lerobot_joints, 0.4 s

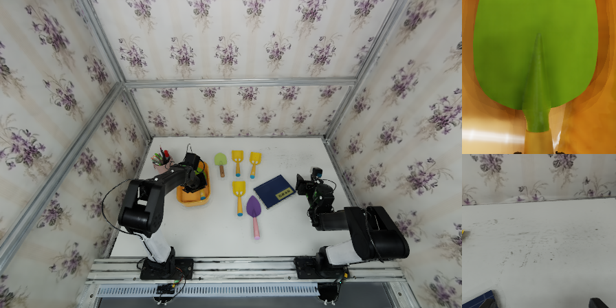R joints 1 85 13 59 2 3, 362 -300 122, 97 -2 -22, -3 -100 -5, 59. L joints -12 100 60 -32 8 -33, 353 204 49, 28 -19 -94, 29 -92 27, 20. Camera -129 47 877, 64 0 -76, 0 -100 -1
{"right_j1.pos": 0.8, "right_j2.pos": 85.3, "right_j3.pos": 12.9, "right_j4.pos": 58.6, "right_j5.pos": 2.2, "right_j6.pos": 3.4, "right_grip.pos": 66, "left_j1.pos": -12.5, "left_j2.pos": 100.4, "left_j3.pos": 60.3, "left_j4.pos": -31.6, "left_j5.pos": 7.5, "left_j6.pos": -32.6, "left_grip.pos": 22}

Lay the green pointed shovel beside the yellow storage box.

{"right_j1.pos": 0.8, "right_j2.pos": 85.3, "right_j3.pos": 12.9, "right_j4.pos": 58.6, "right_j5.pos": 2.2, "right_j6.pos": 3.4, "right_grip.pos": 67, "left_j1.pos": -20.1, "left_j2.pos": 91.9, "left_j3.pos": 74.8, "left_j4.pos": -53.5, "left_j5.pos": 3.1, "left_j6.pos": -34.4, "left_grip.pos": 0}
